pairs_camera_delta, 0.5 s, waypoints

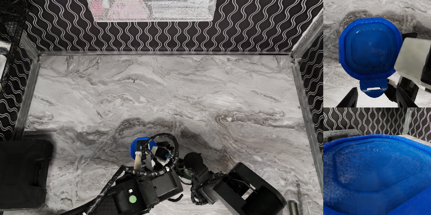R -50 164 843, -91 -26 31, 37 -85 38, 75. L -48 190 752, 0 -15 99, 100 -3 -1, 53. Camera 911, -2 -41 -91

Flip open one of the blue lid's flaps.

R: position x=-1 y=-5 z=-6 rotation rx=-0.8 ry=-8.0 rz=-18.3 grip=-40 | L: position x=-37 y=+7 z=-19 rotation rx=+14.6 ry=+9.4 rz=+17.4 grip=+1
